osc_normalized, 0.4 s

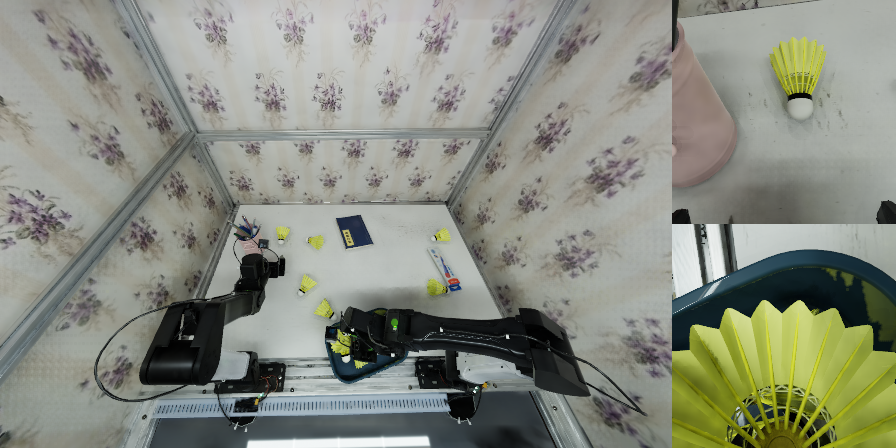R 75 -6 66, 4 36 -93, 99 -12 -1, 27. L 380 300 78, 88 2 -47, -2 -100 -9, 89. Camera -58 53 791, 65 -2 -76, -2 -100 1

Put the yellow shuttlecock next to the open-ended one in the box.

[-0.008, -0.007, -0.011, -0.007, 0.003, 0.002, -0.52, 0.000, 0.000, 0.000, 0.000, 0.000, 0.000, -1.00]
